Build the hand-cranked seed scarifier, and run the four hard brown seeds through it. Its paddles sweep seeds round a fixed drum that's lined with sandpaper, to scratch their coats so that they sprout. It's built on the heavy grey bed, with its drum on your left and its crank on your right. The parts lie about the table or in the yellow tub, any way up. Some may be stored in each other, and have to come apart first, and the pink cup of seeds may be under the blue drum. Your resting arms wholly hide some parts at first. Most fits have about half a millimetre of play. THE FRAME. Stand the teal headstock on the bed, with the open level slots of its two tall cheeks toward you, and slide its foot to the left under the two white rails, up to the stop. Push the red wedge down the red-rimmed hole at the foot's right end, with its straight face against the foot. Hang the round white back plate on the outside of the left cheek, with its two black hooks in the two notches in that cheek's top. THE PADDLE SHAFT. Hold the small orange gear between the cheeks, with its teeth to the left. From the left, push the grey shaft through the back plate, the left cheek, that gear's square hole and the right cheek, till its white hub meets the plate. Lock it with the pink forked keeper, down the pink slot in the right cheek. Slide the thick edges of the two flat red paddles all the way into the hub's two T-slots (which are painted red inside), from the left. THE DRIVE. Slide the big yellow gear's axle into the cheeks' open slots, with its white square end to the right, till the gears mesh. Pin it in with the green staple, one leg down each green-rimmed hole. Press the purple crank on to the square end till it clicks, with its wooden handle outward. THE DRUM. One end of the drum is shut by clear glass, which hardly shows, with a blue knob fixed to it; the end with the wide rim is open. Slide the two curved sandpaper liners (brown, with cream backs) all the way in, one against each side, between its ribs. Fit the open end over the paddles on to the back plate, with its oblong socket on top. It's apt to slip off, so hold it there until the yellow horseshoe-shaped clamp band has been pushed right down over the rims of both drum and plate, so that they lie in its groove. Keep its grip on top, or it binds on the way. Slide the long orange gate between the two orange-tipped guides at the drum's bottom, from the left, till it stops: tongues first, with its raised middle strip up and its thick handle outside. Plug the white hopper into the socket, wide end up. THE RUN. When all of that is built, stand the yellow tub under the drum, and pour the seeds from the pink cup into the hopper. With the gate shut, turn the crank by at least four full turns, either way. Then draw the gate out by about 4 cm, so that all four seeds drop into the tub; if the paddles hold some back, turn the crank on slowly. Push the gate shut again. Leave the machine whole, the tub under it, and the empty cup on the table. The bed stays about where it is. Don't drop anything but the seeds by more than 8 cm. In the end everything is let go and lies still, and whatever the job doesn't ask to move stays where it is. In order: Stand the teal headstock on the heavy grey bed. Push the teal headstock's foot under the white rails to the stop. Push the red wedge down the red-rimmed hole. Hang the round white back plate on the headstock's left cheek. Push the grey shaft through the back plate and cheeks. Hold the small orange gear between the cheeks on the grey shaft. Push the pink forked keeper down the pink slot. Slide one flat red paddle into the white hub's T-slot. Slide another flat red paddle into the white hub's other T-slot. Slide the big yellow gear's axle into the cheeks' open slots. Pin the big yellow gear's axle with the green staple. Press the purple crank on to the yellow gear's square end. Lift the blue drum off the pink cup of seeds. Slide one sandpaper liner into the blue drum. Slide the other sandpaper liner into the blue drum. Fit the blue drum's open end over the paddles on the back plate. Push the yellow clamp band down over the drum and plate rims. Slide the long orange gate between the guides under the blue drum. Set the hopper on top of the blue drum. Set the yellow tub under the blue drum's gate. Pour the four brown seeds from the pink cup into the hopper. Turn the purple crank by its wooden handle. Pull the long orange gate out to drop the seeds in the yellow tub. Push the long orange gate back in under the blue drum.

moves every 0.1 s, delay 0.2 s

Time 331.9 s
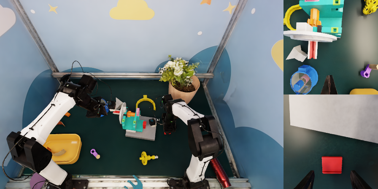C551 R540717357492600499494500600063 L454672355545589510492515401000

R498513499
R499513498
R499515497
R499516496
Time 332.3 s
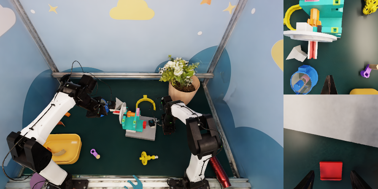C551 R540720357492600500494500600063 L454672355545589510492515401000

R499513497
R499510497
R499507497
R499507497
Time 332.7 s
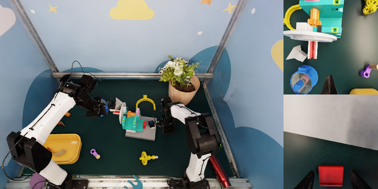C551 R540722357492600500494500600063 L454672355545589510492515401000

R499507496
R500507495
R500505496
R500503498
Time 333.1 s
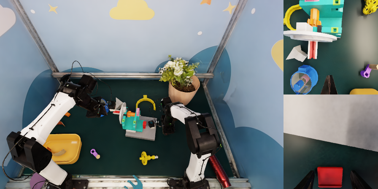C551 R540723357492600500493499600063 L454672355545589510492515401000

hold
hold
hold
hold
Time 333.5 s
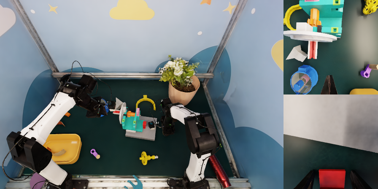C551 R540724357492600500494500600063 L454672355545589510492515401000

R500500499500500500460
R500500499500500500460
R500500500500500500460
R500500499500500500460
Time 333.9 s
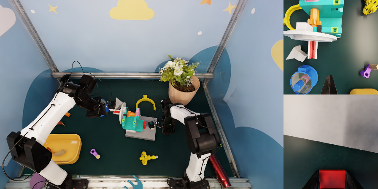C551 R540724357492600500494500600046 L454672355545589510492515401000

R500500500500500500460
R500500499500500500460
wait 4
R500488499 L504501497499496501514
R500476500 L509501493498492502506
R496469497500507502490 L515502488497485502500
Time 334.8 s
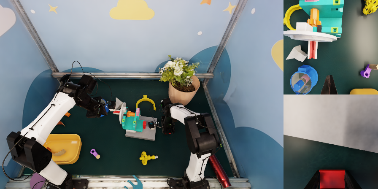C551 R540724357492600500494500600042 L454672355545589510493515401001

R492463497501513505490 L519501484497480502500
R487464497502520508490 L520498483498476501506
R484469495500523510490 L518493485500473500506
R482473494499525512490 L517492487500471499506
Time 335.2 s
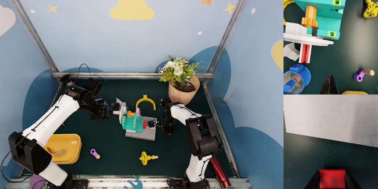C551 R540721355492600498499502600042 L457675352540591510502510400002

R482475493498526512490 L517493488501470498500
R482476492497527512490 L517494489501469496505
R482477490496527513490 L517495489502469495500
R481478490494527513490 L517494490502469493505
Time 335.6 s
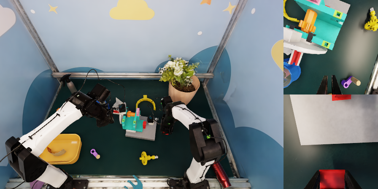C551 R535714352483599500524504597042 L464676345535592517527507404009

R481478490494526513490 L518492491503469492500
R481477490493526513490 L518492492504469490500
R481477490493526513490 L518491492504469489500
R481476490492526513490 L517491492504470487506
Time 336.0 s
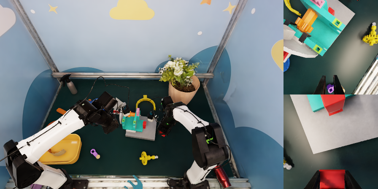C551 R531710349474596500547513587042 L470677340531592524551505414015

R480476490492525513490 L517490493504470486506
R480476490491525513490 L517490493504471485505
R480476490490525513490 L518490493504471484500
R481476491489525513490 L518490494504472482500
